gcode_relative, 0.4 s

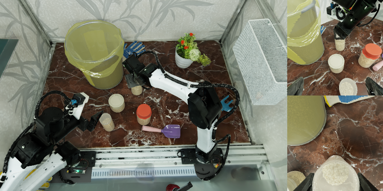R 371 6 123, 51 17 -85, 32 -95 1, 66. L 167 183 241, 74 -52 -42, -59 -80 -6, 94. Camera -127 -12 887, 46 -2 -89, -3 -100 1

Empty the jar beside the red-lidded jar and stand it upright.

T1 G91 G1 X-18.1 Y10.8 Z42.0 A4.9 B1.6 C4.3 S25.7
T2 G91 G1 X-12.3 Y-21.6 Z0.1 A0.3 B-0.2 C-6.4 S93.8
